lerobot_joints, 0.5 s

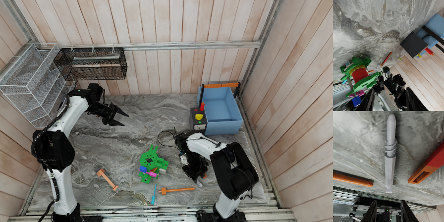R joints 28 97 58 -72 3 -5, 170 -224 51, -32 -21 -92, 54 -84 0, 36. L joints -7 123 116 -75 49 -52, 418 120 191, -2 -75 -66, 66 -50 56, 45. Camera -115 -96 903, 63 1 -78, -2 -100 -3
{"right_j1.pos": 27.7, "right_j2.pos": 97.3, "right_j3.pos": 57.6, "right_j4.pos": -71.9, "right_j5.pos": 2.7, "right_j6.pos": -4.9, "right_grip.pos": 38, "left_j1.pos": -7.1, "left_j2.pos": 122.8, "left_j3.pos": 115.7, "left_j4.pos": -75.0, "left_j5.pos": 48.6, "left_j6.pos": -52.4, "left_grip.pos": 48}

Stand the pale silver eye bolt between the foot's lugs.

{"right_j1.pos": 27.5, "right_j2.pos": 100.4, "right_j3.pos": 54.3, "right_j4.pos": -65.4, "right_j5.pos": 2.7, "right_j6.pos": -5.2, "right_grip.pos": 39, "left_j1.pos": -7.1, "left_j2.pos": 123.1, "left_j3.pos": 115.7, "left_j4.pos": -75.0, "left_j5.pos": 48.6, "left_j6.pos": -52.4, "left_grip.pos": 49}
